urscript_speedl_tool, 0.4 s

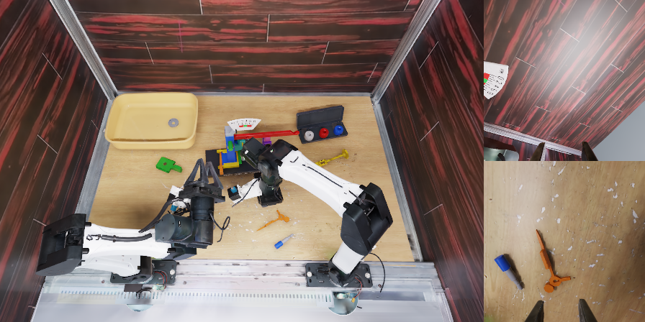R 59 847 333, -10 99 -11, -19 9 98, 27. L -101 642 348, 0 -12 99, -57 -82 -10, 28. Camera 981, -1 87 49, 100 1 0

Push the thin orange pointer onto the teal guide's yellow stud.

speedl(in_tool([0.000, -0.038, 0.076, -0.21, -0.42, -0.38]), a=5) # right
rq_move(185) # right
speedl(in_tool([0.000, 0.000, 0.000, 0.00, 0.00, 0.00]), a=5) # left
rq_move(177) # left
